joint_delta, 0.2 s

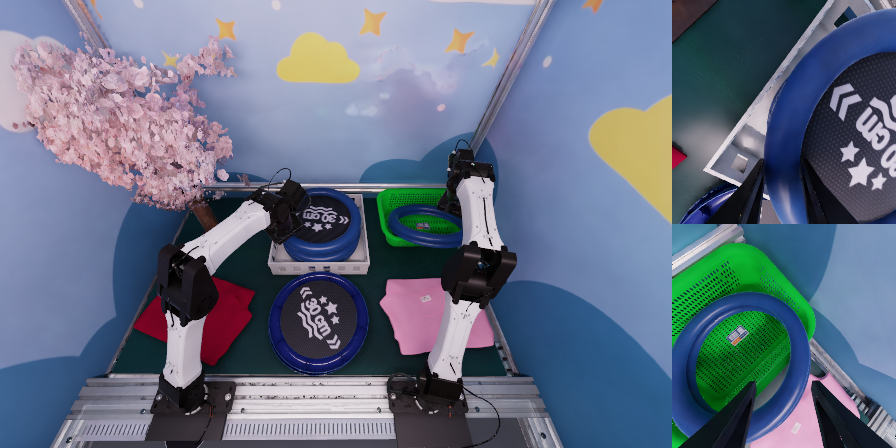R joints -11 126 136 -79 22 26, 465 -462 211, 23 -43 -87, -69 -71 16, 60. L joints -29 123 115 -65 -13 -67, 437 100 139, 36 6 -93, 60 -78 18, 38. Camera -53 -55 795, 63 -1 -77, 0 -100 1

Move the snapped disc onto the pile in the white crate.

R500500500500500500501 L499491500504499500480
